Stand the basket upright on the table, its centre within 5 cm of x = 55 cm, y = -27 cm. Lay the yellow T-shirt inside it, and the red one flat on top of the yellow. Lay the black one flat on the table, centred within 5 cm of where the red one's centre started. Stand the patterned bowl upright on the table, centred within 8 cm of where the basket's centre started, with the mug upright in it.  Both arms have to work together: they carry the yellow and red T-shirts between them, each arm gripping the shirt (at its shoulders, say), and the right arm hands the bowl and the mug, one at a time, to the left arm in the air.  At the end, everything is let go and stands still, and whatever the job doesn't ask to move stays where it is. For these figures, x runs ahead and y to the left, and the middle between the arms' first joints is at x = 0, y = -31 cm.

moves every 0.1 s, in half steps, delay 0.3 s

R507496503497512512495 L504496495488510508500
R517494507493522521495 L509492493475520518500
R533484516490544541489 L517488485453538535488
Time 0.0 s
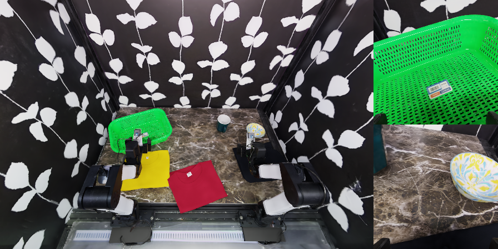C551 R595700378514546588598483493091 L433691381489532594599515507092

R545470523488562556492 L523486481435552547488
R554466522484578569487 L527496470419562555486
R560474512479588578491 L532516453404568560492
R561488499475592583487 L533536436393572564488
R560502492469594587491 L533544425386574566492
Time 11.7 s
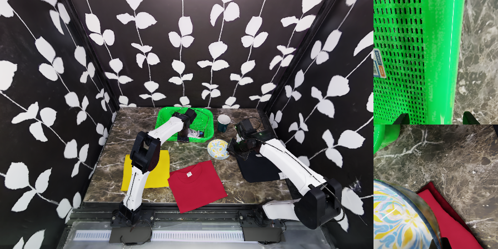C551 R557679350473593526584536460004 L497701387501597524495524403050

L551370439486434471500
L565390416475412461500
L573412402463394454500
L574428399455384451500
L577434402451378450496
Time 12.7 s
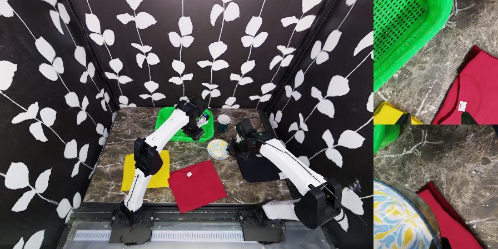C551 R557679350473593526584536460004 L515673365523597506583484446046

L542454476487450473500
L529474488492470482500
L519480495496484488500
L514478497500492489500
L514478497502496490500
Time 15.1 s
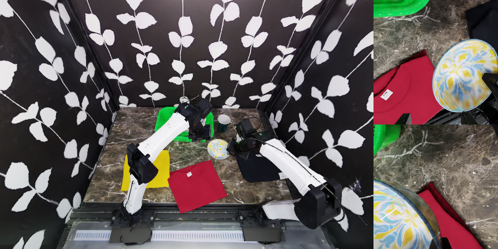C551 R557679350473593527584536460004 L524662357539592507591462485046

L505528498496498498500
L512548496493500495500
L525574497492498492500
L539570501497498486500
L545552506503498482500
L549534507507498483500
L542508509509498484500
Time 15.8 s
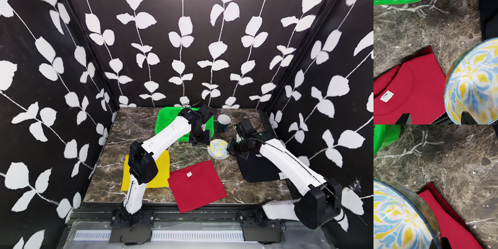C551 R557679350473593527584536460004 L525676355536593500593464487046

L531498508507496488500
L517498505504496491500
L508500501500496494500
L505500498
L503496497
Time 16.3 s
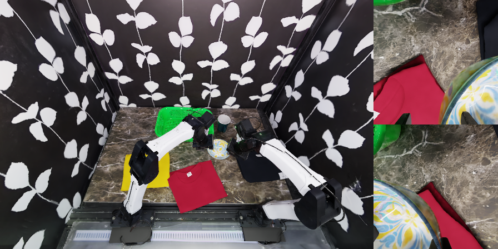C551 R557679350473593527584536460004 L531681357541591503590459486046

L503496497
L502496496
L502494496
L501492498
L503488499501500498460
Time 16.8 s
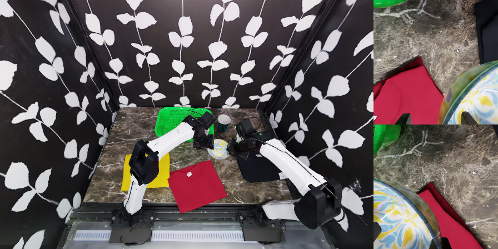C551 R557679350473593527584536460004 L531683357542591503590459487046

L501488498503500499460
L500488500503500499475
L493494501501500503493
L494494500501500503494
L494494500501500503494
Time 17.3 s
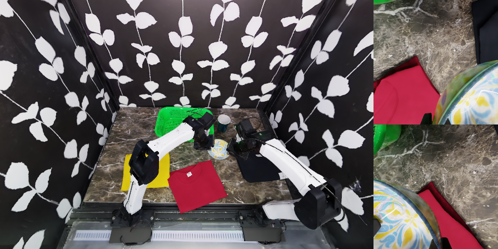C551 R556679350473593527584536460004 L532682356544590502589457487007

L496494500
L496494500
L497494501
L499494502
L501494503
L501496503
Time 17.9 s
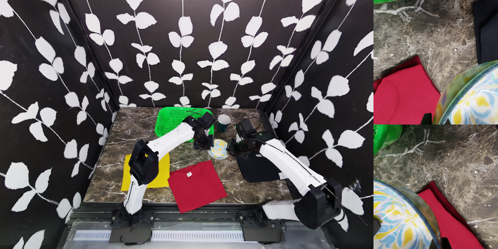C551 R556679350472592526584537460004 L532682356543590502590457488007

R504502500
R504502500
R504502500
R504502500
R504502500
R504502500
R504502500
R504502500499500497535
R504502500499500497535
R501502498498500499523
R494500498 L506498502
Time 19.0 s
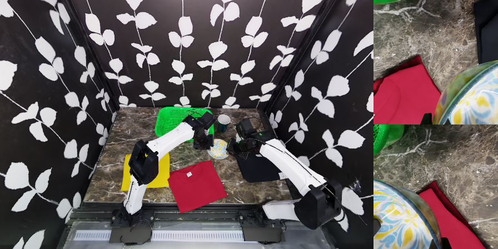C551 R556679350473592527584537460014 L531682356542591503590458487007

R492498499 L507498503
R492498499 L506498502
R499476493 L505498504
R508456486 L505498504
R519444506501498498500 L481498509502492496494
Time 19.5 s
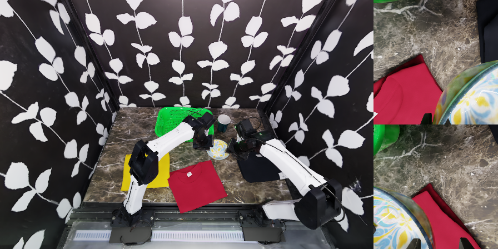C551 R557679350475593527585535460037 L531682356541591502590459487007

R533442524501496492500 L458496513501488498494
R539476572504494480500 L408496523500476500494
R542514613504492469500 L369492539500466500494
R543546643503490462500 L342492547501460503494
R546550662507488457500 L336494551501458503494
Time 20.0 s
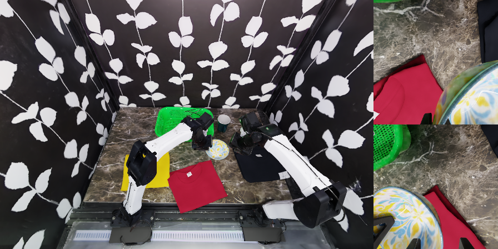C551 R560667355475592531584536460037 L526682356542591504590459489007

R547538675515488459500 L338498548501458503494
R548532678519488458500 L337504543500460504494
R548530671519488458500 L336508541500462506494
R549534665517490459500 L336506541500462506494
R544530630512492466500 L335508538498464506494
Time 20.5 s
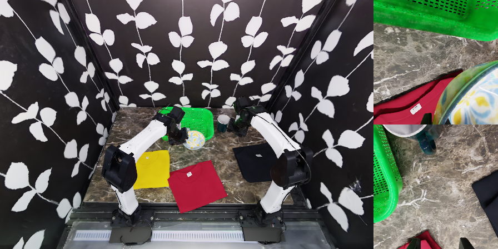C551 R566676387495595532592517465037 L492679367538591518589459518007

R538526596508494471500 L335508534496464505494
R529516545502496479500 L336512530495466507494
R521508517500498485500 L340510527493466506494
R514508502498498490500 L351526536494470504494
R513510501497498492500 L359542548494472504494
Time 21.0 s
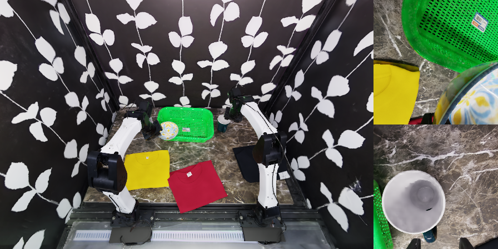C551 R571681412509591541595504470037 L457678377529591530581460543007

R510512502498498495500 L379588558492476503494
R510512502 L392620568493478501494
R508512501 L411628569495482502494
R507512503 L422624568497484501494
R506512502 L445596551499490502494
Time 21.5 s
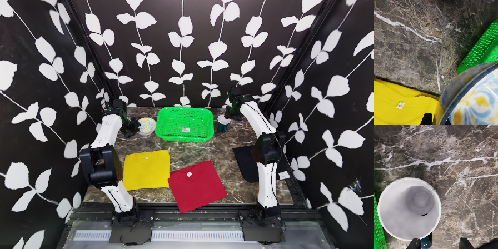C551 R572680412512591541596501471037 L429685385520592535569462561007

R502512501 L463568537501494503494
R500508500 L480538522
R497504501 L488526513
R497502501 L491526505
L494528500
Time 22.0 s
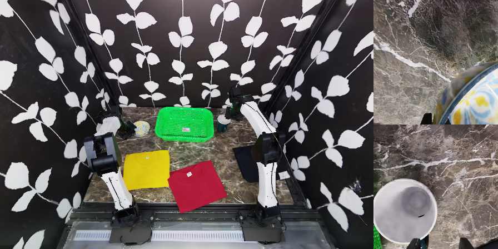C551 R573682412513591540596499471037 L419700394517591537565462565007

L494530498494498500494
L493530497494498500494
L494528498494498500494
L495522496494498500494
L497512497
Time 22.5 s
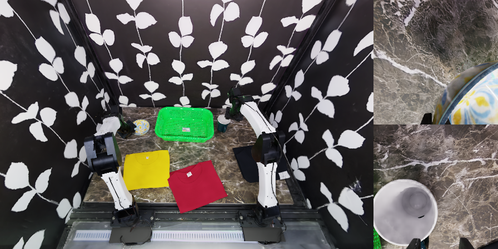C551 R573682413513591540596499471037 L418701395516591537565462565007

L499502497
hold
hold
R501510507 L501508498
R504520512 L501516498
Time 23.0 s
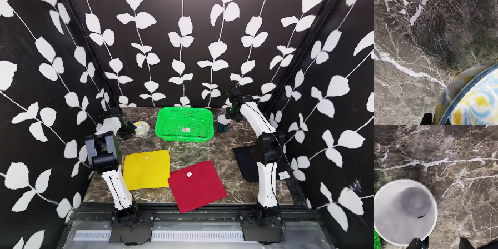C551 R573682413513591540596499471037 L418703395516592536565463566007

R506544526 L501530498
R510564534 L502542496
R513570538 L501544498
R512564535 L500538500
R507538529 L499524502
R503516523 L498512504
R500502515 L499508502
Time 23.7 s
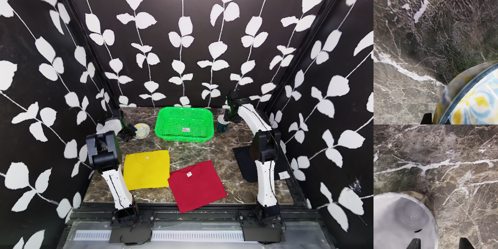C551 R575694417514591538596498471037 L418709394516592534565464567007

R501498509 L500508500
R500498506 L501508498
L502508496
L502508496
L502506496
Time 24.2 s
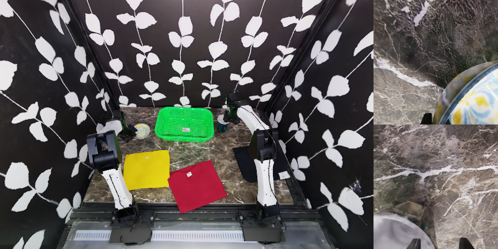C551 R575696419514591540596498471037 L418710395516592536565463566007

hold
hold
R499500502499500502463 L502500501500502500530
R499500502500500500463 L500500500500502500530
R499498502500500500485 L500500500500500500521
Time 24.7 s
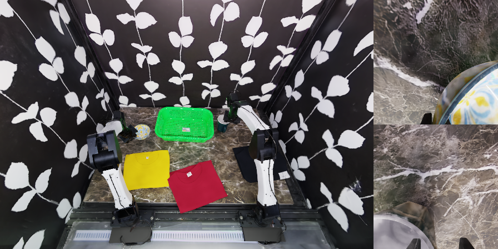C551 R576697419513591540596499471037 L418711394516592535565463567007

R505502498497502497492
R506504496497502497492 L502502496
R506504496497502497492 L502502494
R506488490 L498482488
R507472483 L495464481
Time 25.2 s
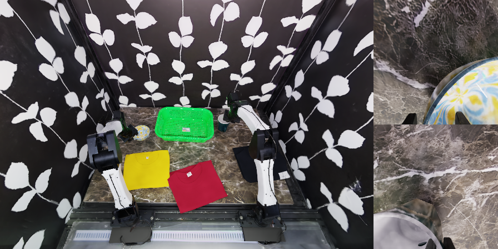C551 R575696420511591540596501472009 L418711395516592536565463566035

R508446475 L490432468
R509422467 L487400464
R507414468 L488392471
R503408477508500501492 L492402477506504500500
R499414491514500503492 L501438483
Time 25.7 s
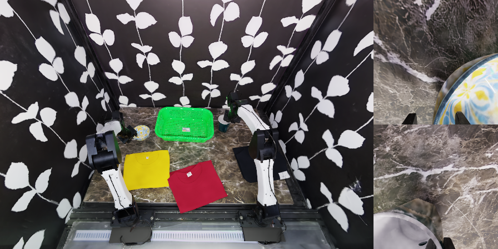C551 R576695418513592536596498471009 L416708391516593533564465569035

R495412502518500503492 L504468484
R496412505520500504492 L506478490
R495412507520500504492 L504476495
R494414510522500505492 L503476499
R494414510522500505492 L503476499
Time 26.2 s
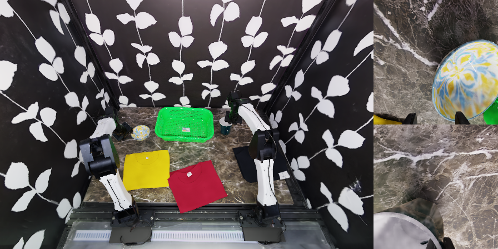C551 R577695414515594531596494471008 L415698389516593534564464568035

R494416510522500505492 L502476501
R494426510519500506492 L501478503
R494446508516500504492 L500484504
R495478507507500503492 L499494502
R496506505
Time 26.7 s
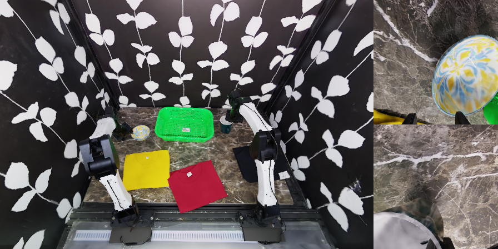C551 R577685414514592538596498471008 L415696388517592535565463567035

R496518505
R497520503
R496518505
R498518504
R498518504
R498518504
R497518503
R497516501
R498512499
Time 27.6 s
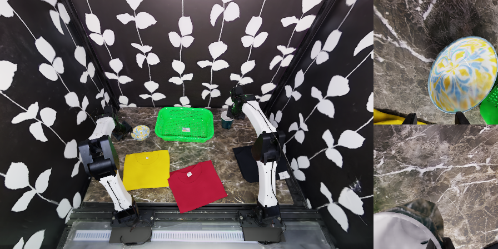C551 R576682415513591540596499471008 L415695389517592535565463566035

hold
hold
hold
R496496468500488500492 L514482482
R490494440500478500492 L526460463
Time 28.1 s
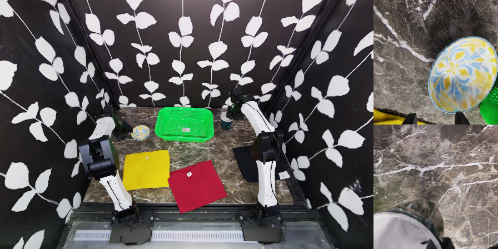C551 R576684415513591539596499471008 L415695389517592535565463566035

R482480387500460500492 L553428435502504501500
R475442362510444502492 L573404418507506503500
R463414353520432504493 L604418415522520505508
R453412353524426505493 L622444420534532506508
R437432368519420506493 L633478436553548509514
R426458376511416505493 L638488459571560512510
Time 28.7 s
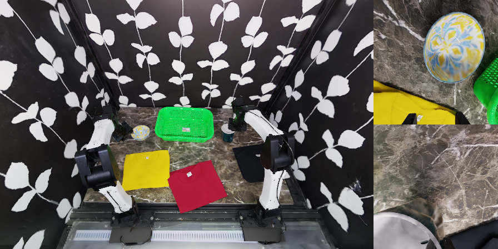C551 R576688391506594533599497489008 L424681377517590541569460561039

R391476418506406502493 L641484478588570512514
R361484449504400502492 L645470490599576513509
R331486480501392503493 L646458497607578514514
R320484497500390504493 L650450497611580513510
R320482506500392504493 L653446492612580512514
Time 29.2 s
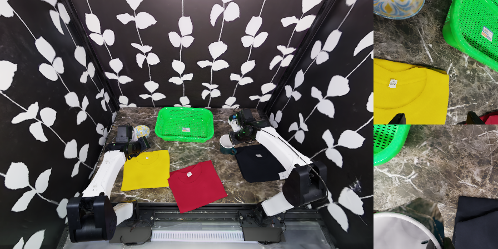C551 R557679370483591537589499545008 L456683358535570562587450507063

R330486499498396504493 L655440486613578510509
R369488487497414503493 L650432482610574506513
R405490478495432502492 L647428479607570503509
R454494470494456500492 L616430485591552501508
R482494469492472499493 L589432489575538496500
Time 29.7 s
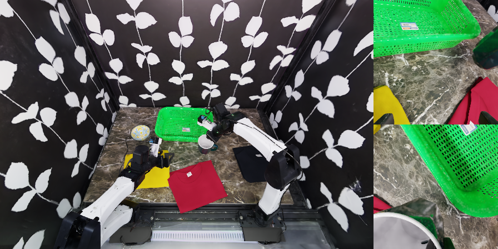C551 R525678375464590524552498585008 L482685351564541565577469444083

R496496472491484501492 L551434497555522492500
R499496476491488501492 L527446503538512492500
R496496479492490503492 L512464503524506495500
R495496481492492503493 L509478499515504495500
R495496485494494504493 L509486499510502498500
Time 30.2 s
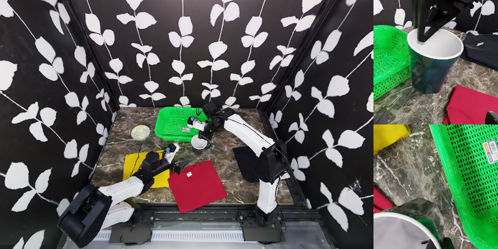C551 R520677374462591518538498592008 L498679348579520558559495420091

R496496488495496502493 L507490499508502497500
R497498492 L507494499
hold
hold
R502504501
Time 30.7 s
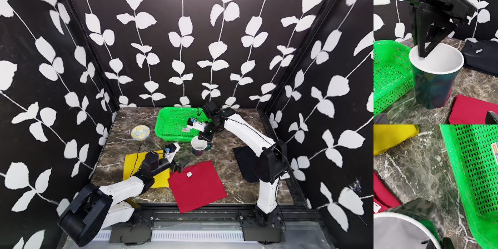C551 R519677371460591513535501594008 L499676348580515557558499419091

hold
hold
L497504501
hold
hold
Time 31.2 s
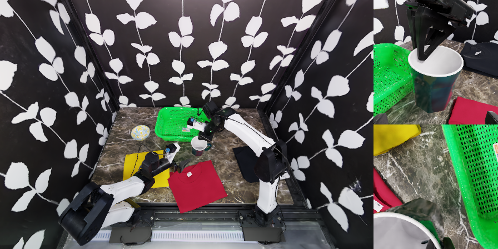C551 R519677371460591513535502594008 L500676348581514557558499418091

L514508512502500501500
L529514523506500500500
L554518542513500501500
L571498559523498497500
L580472574530496491500
L579460576529494488500
L564456565524494488500
L553462554517494490500
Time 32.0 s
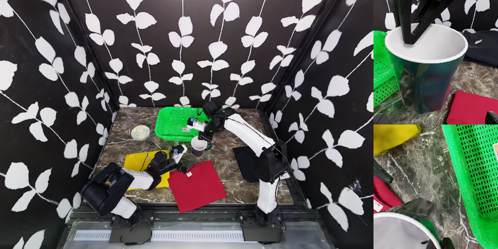C551 R519677371460591513535502594008 L510686354582519554555501417091

L532470537511496494500
L522478524508498497500
L511484515505498498500
L508490512
L504492510
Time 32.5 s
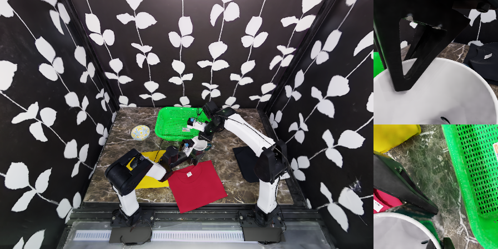C551 R519677371460591513535502594008 L520683362582511557556506418091

L504492510
L504490510
L504490510
L503492508503498499460
L502496505501498498460
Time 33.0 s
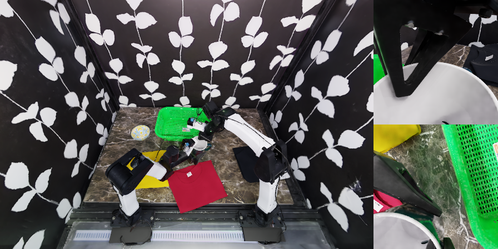C551 R519677371460591513535502594008 L520682363581510557557507418091

L502498501501500498460
L502498501501500498460
L503498499500500500460
hold
hold
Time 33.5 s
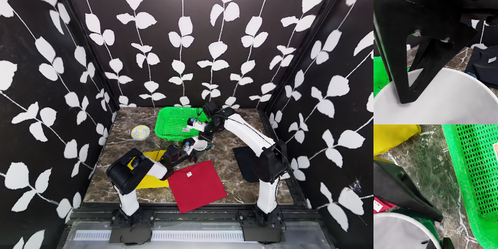C551 R520677371460591513534502594008 L520682364581510558558507419077

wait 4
R500500500500500500523
R500500500500500500523
R500500500500500500517 L500496500
R503502497 L498478506507500494490
R504504495 L497470507510500491490
R506504496 L498470506510500491490
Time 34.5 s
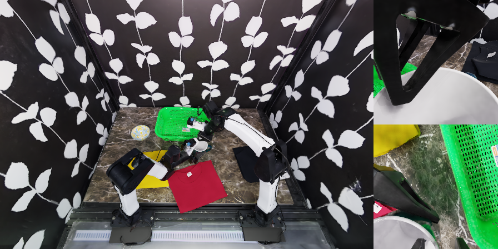C551 R519676372459590514534501594030 L521685363580515557557506418077

R508480492500500504500 L500470504510500491490
R509456489502500510500 L501476503508500492490
R509432482506500518500 L497480503504500495490
R512410481508500523500 L493486501
R513420484507502520500 L464472498501490498490
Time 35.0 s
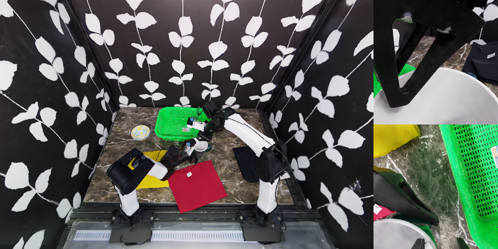C551 R518675371457589513534502594030 L521682363581511558558507419077

R511446489505500515500 L438454494499482497490
R506474492501500507500 L393432493499468497490
R505488493 L362424499494458498490
R505492493499502502500 L337450522489448500490
R531508504500512489500 L315458551491436496490
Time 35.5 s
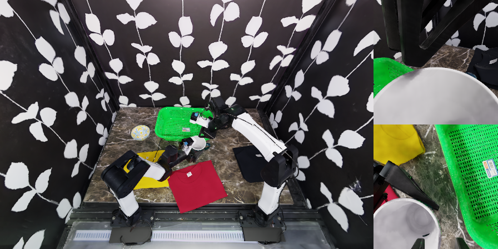C551 R519665370449584517534502594030 L515675362578507562562508422077

R553532509497530477500 L296470580494424493490
R536536497497538481500 L309486579493428495490
R512530486498546488500 L329524568484438498490
R495516485505554493500 L334540566479442498490
R487508490508562497506 L340546574482444497490
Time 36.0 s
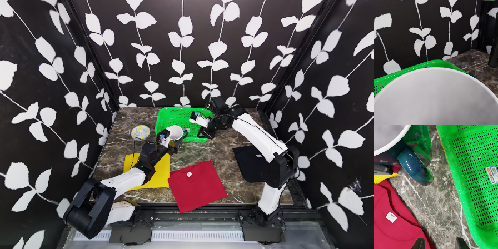C551 R519667369449584517539506592030 L480662372550503587587506450077

R488508497510568498506 L346550584484448496490
R492512503507572499505 L356554597489452495490
R496514505507574499500 L361548601496454494490
R496514505509574499500 L374538595504460495490
R497514501510574498500 L384530588506462496490
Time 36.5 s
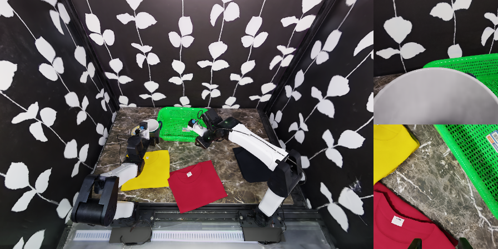C551 R516675361463588529568504573036 L445674389512516598599501488077

R496516498510574498505 L417516561510472498490
R498522499508574497505 L444504542509480499490
R500532500504572495500 L473494519509488499490
R502538501503570493500 L485490509507494499490
R507526503505558493500 L490490504505494498490
